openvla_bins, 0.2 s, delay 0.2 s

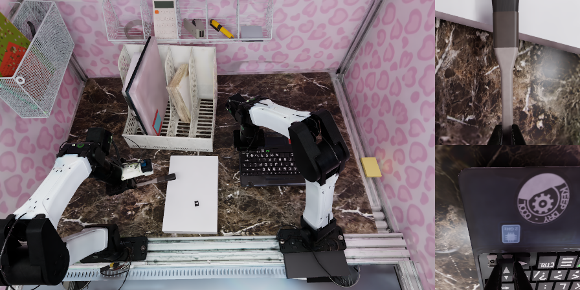R 108 18 944, 5 49 87, 100 -3 -4, 12. L -269 127 838, 33 42 84, 24 83 -51, 10. Camera 875, -2 -50 -87

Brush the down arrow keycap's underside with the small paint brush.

128 128 128 128 128 128 16 128 128 128 128 128 128 0
